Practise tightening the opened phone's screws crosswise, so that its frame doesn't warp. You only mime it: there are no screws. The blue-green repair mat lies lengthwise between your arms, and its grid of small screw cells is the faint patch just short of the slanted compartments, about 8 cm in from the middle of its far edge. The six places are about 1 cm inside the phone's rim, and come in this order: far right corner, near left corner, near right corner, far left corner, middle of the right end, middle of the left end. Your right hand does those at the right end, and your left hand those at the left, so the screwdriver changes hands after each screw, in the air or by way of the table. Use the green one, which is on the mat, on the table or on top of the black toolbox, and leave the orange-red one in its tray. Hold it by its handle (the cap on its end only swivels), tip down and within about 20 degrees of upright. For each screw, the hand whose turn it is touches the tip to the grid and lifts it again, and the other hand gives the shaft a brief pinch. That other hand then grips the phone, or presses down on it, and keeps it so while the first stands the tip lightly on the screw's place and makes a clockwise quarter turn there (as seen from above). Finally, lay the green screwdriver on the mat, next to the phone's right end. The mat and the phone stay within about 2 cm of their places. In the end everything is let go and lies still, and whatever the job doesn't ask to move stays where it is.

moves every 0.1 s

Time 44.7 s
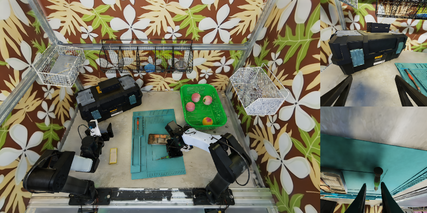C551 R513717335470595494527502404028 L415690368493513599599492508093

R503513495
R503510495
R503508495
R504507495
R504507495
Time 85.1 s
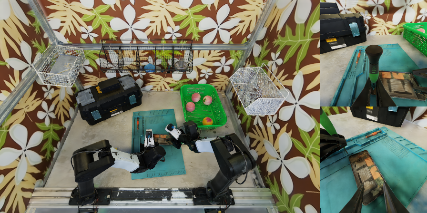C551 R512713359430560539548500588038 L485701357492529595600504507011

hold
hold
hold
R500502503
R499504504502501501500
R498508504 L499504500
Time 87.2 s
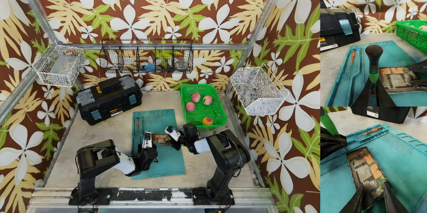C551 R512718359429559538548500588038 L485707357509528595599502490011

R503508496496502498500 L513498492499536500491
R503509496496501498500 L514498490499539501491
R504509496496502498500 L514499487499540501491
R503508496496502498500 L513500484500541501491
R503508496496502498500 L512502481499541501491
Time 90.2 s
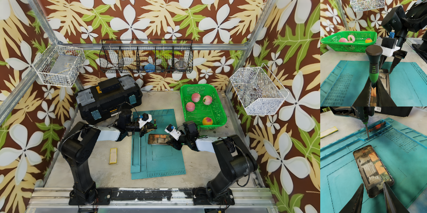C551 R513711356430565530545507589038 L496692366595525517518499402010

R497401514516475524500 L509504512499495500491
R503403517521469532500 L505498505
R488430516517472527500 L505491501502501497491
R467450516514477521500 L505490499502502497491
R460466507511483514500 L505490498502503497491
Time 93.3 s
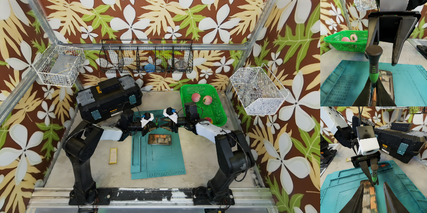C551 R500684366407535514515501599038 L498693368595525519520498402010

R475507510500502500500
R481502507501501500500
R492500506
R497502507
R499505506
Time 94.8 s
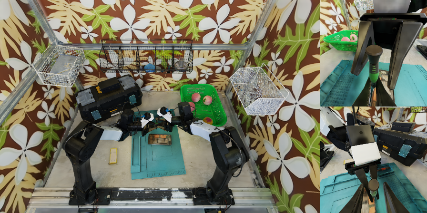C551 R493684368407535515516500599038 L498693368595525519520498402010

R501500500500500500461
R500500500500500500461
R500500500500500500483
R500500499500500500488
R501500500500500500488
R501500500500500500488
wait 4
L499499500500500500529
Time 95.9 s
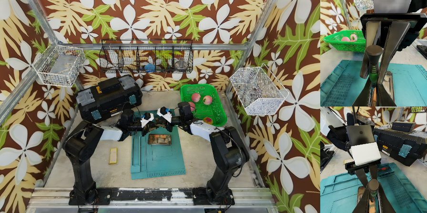C551 R493684368407535515516500599012 L498693368595525519520498402014

L499499500500500500529
L490500497500500501522
L482501493500501502500
R499499510500505501490 L469497493502500501500
R498498520500510501490 L458493493504500499500
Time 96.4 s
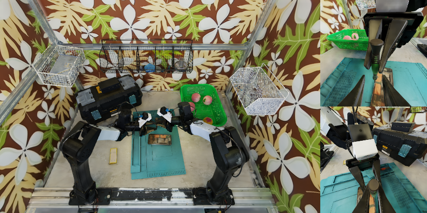C551 R493684369408535516517500598012 L493693369594526521523499403038

R496499540501518501490 L450504495502497497500
R495499556501525501490 L446519495499494497500
R492498568502529502490 L462525497498492498500
R491498573503531502490 L479521501500492498500
R491505567504528503490 L492516504502494497500
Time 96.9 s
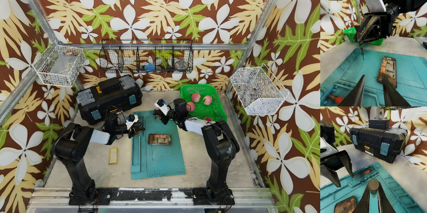C551 R490688389416536541544500590012 L476697370592524532533499406038

R491513560505524503490 L494519504501493497500
R497528534503515501490 L493521502499492498500
R501537514501507500490 L494520501499492498500
R503532501499503499490 L497516504500493498500
R503529497498502499490 L499514506501493498500
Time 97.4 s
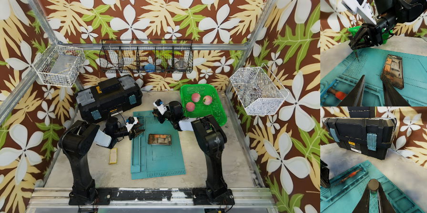C551 R488700399423537552555500583012 L475703372589522540541499409038

R503522497497502498490 L502513507500494498500
R504525495494502497490 L505511506500495498500
R504519496494502497490 L508510504500496498500
R503513497495502498490 L509508505500497498500
R501504493496500498490 L509508506500497498500
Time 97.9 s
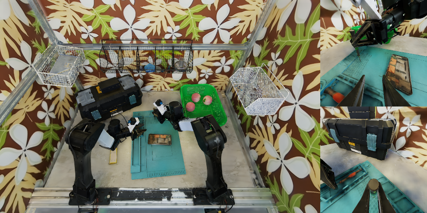C551 R488700399423536552556500583012 L477707375587520544545499411038

R499494490498499499490 L508508506500496498500
R499477481499497499490 L507509504499497499500
R499461471500495499490 L506509502
R498456458503493501490 L505508502
R497460449507491503490 L504508501
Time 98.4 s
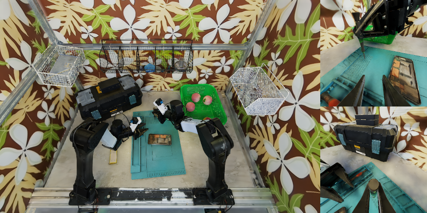C551 R489690391421536550553500585012 L479708377587519546547499412038

R498482453505492502490 L505509499
R499497464502494501490 L505508499
R498501484501497500490 L505509499497499500500
R498500495500499500490 L504510499496499500500
R497494499 L510510502495499501500
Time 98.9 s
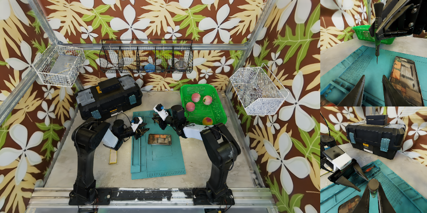C551 R489691381419537545549501587012 L481709377586519547548499412038

R497494499 L516510505495499501500
R497494499 L523508508496499501500
R497494499 L526508509496499501500
R497494499 L522504506497501500500
R497494499 L518499502498502499500
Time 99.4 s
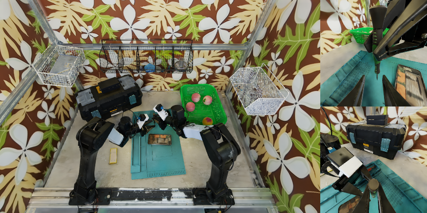C551 R489691381419537545549501587012 L491706382587518545546500411038

R498495500 L509503499
R499495500 L504507497497501500500
R499495501 L501509497497501500500
R499495500 L501509497497500500500
R500496500 L501510497497500500500
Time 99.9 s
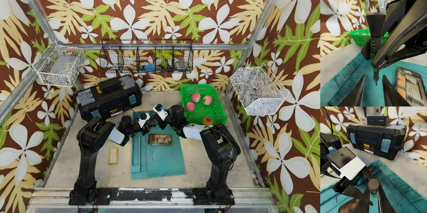C551 R488691381419537545549501587012 L492705382588517545545500411038

R500497500 L501509497497500500500
R500497500 L501508497
R500497500 L501505497
R500498500 L501502498
hold
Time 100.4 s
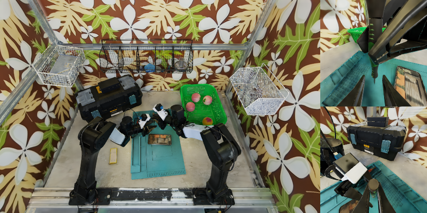C551 R488690381418536545549500587012 L493707381588518544545498411038

hold
hold
hold
L499502499
L499502499
L499502499
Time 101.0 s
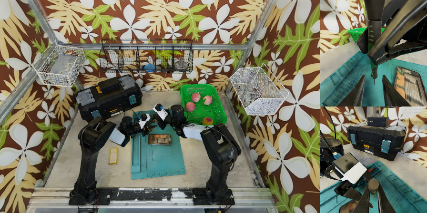C551 R488690381418536545548500587012 L493707381588517544545498411038

L499502499
hold
hold
hold
hold
L500500500500500500462
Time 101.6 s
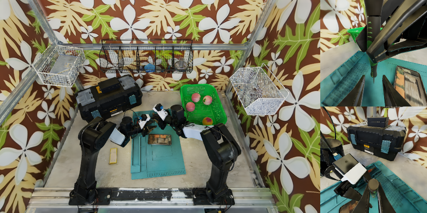C551 R488690381418536545548500587012 L492707381588518544545498411028

L500500500500500500462
L500500500500500500484
hold
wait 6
L499500500500500501538
L498499500500500501538
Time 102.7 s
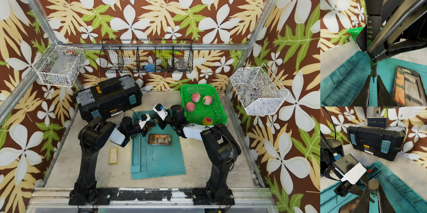C551 R488689381418536545549500587012 L492707381588518544545498411027

L491497495501501501524
L484495491502502502500
R507500492500497500490 L473503480496500508500
R513499483500493499490 L465505474492497513500
R521499470499488499490 L476490462489495524500
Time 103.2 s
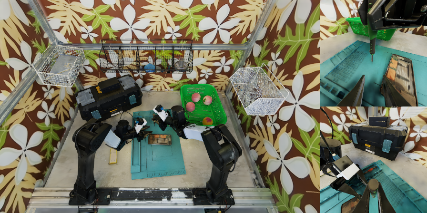C551 R490690378417536543546500589012 L484712373585531544548494412039

R527498461498483499490 L490479454488493534500
R533500452496480500490 L507487462489494531500
R535505444494477500490 L515508468489494526500
R535508440494476500490 L505535484489494518500
R534508440494475500490 L495540493491495512500
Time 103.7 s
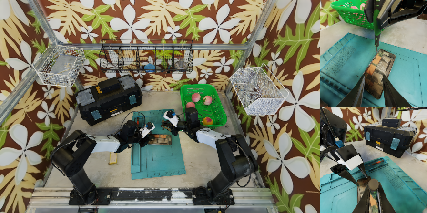C551 R504687365411536527529499596012 L490709360572556542550500414039

R530512448494479501490 L493522501495496506500
R526517456494482501490 L496507502498498502500
R517520468493488501490 L498498502
R509519479493493501490 L498497502
R503514485494496502490 L499497502
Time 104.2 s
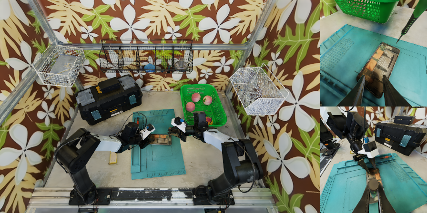C551 R512690356409538515516499599012 L489713360569560541552499414039

R502511489493497502490 L499497502
R502509491493497502490 L499497502
R502507492494498502490 L499497502
R502506493494498502490 L499496502
R502506493494498502490 L499496502
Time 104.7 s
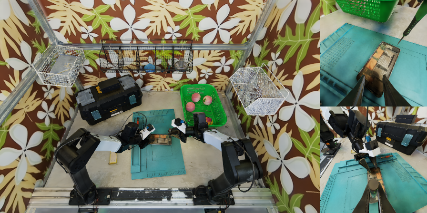C551 R512691355408537514514500599012 L489713360568560541552499415039

R502506493494498501490 L500495502
R501505494495499501490 L501495502
R500502496497499500490 L501495502
R500501498 L502494502
L502495502
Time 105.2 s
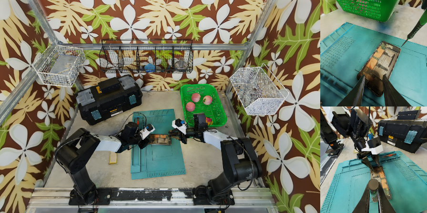C551 R513693353408537510513505599012 L489714360568561541553499415039

L502495502
L502496501
L501497501
L501498501
hold
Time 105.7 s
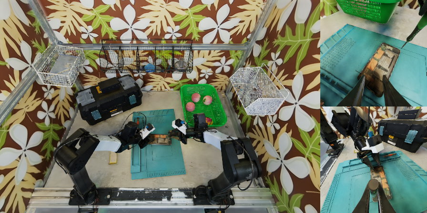C551 R513693353408537510513505599012 L489712360568560542553499415039

hold
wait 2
L500503501501500499500
L501506502
R499505504 L501510502
R498511506501501499490 L499517501
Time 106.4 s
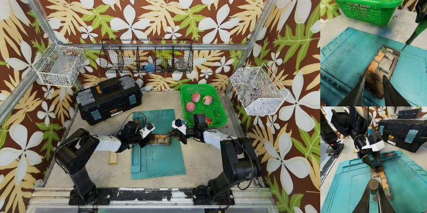C551 R513694353408537510513506599012 L490711361570557543553500415039

R499513506 L495528495496500503500
R499512504 L490536490492499506500
R500511502 L490532489493500505500
R500513500 L491527490494500505500
R500513499 L492524490494500504500
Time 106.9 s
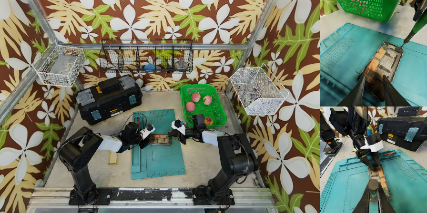C551 R513697355408537510513505599012 L489715361569559542553499415039

R500511499499501498490 L493521491495500504500
R501509499499503497490 L493521491495500504500
R502510498498504495490 L493521491495500504500
R502509501498508496490 L494519492496500503500
R503508505499511496490 L495513494497500502500
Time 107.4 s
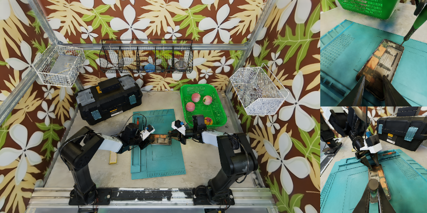C551 R513698355408536512514505599012 L489717360568560542553499415039

R504506508499518496490 L495513494497500503500
R505503511500523496490 L495512494496500503500
R506502512500529496490 L495512494496500503500
R508501514500533498490 L495512494496500503500
R511501514500537499490 L495512494496500503500
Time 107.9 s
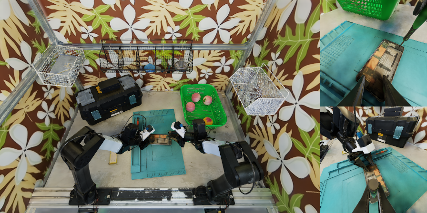C551 R513698355413538533536503593012 L489717360569559542553499415039

R513501514500540499490 L496511495496499503500
R515501513500542499490 L495510495496499503500
R517501512500543500490 L495510495496499503500
R520501510500543500490 L496510495496500503500
R522501509500543501490 L495510495496500503500
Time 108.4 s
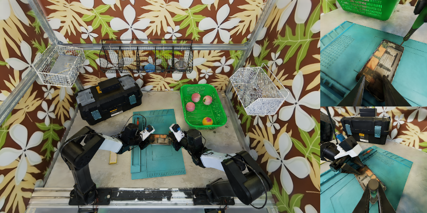C551 R513698356434539564569500572012 L489717360569559542553499415039

R522503508499543500490 L496510495496500503500
R523506508499543499490 L496510495496499503500
R524506506500543498490 L495510495496499503500
R525506504500542498490 L496510495496500503500
R526506502500542498490 L496510495496500503500
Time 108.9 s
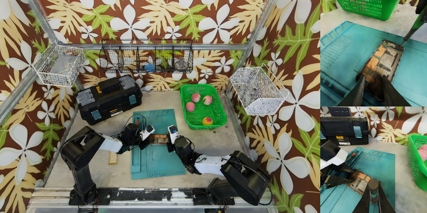C551 R513698357464539585592498540012 L489717360569559542552499415039

R527506499501542497490 L496510495496500503500
R527506497502541497490 L496510495496500503500
R526506495503539496490 L496510495496500503500
R525505494503536495490 L496510495496499503500
R524504494503533494490 L496510495496499503500
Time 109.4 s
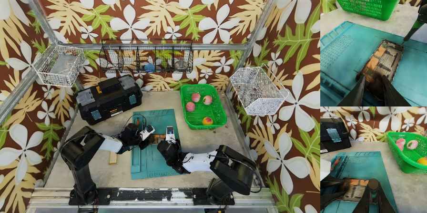C551 R513698357500537593600496502012 L489717360569559542552499415039

R521503494503528494490 L496510495496499503500
R519502494503524494490 L496510494496500503500
R516502495503518495490 L496510495496500503500
R514501496503513495490 L496510495496500503500
R513497497503508496490 L496510495496500503500
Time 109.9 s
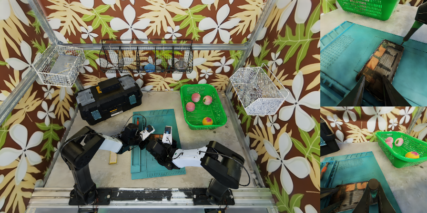C551 R514698357518536591598495483012 L489717360569559542552499415039

R512493499503505497490 L496510495496500503500
R506484501503499497490 L495511494495500504500
R500475503503494498490 L494512493495500504500
R485459508505475500490 L497501494495500503500
R471446513507458503490 L499489495496501502500
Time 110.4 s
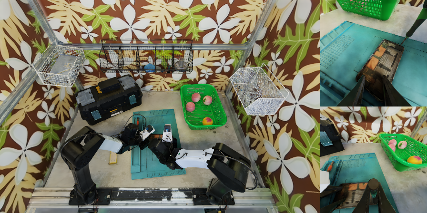C551 R512693358507538592600493495012 L489717360569559542552499415039

R463450512508443504490 L501462495497506498500
R455456509509434504490 L503436495500511494500
R453474502508430501490 L492410502511521479500
R452487496506427499490 L486388511523530464500
R456494490504428500490 L495407520527532459500
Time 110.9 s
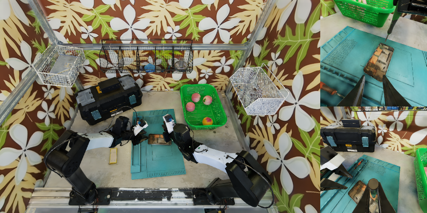C551 R504685365445538574580498560012 L479704361579553531543488411039

R459495487503428502490 L510432517528532461500
R463490489503435505490 L530455510523525473500
R468490490503441506490 L535465508518516484500
R476491493502457505490 L528455509519509489500
R484493497501472503490 L523450511519507490500
